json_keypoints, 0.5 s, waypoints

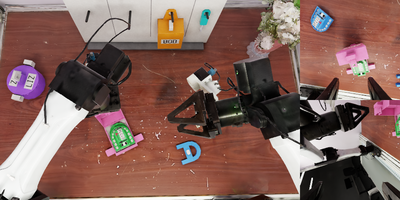R 242 -68 313, -13 95 -30, -14 -31 -94, 90. L 316 126 204, 11 7 -99, 13 -99 -6, 46. Camera 159 2 859, 24 -1 -97, -2 -100 1
{"right": {"points": [258.2, -182.0, 348.2, 249.8, -51.3, 364.2, 234.4, -85.6, 261.3]}, "left": {"points": [302.5, 116.8, 322.5, 319.9, 93.2, 201.6, 311.4, 158.2, 205.6]}}

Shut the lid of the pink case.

{"right": {"points": [258.3, -182.0, 348.1, 249.8, -51.2, 364.7, 234.3, -85.7, 260.9]}, "left": {"points": [318.4, 119.6, 294.5, 343.5, 95.3, 175.0, 317.1, 156.0, 175.4]}}
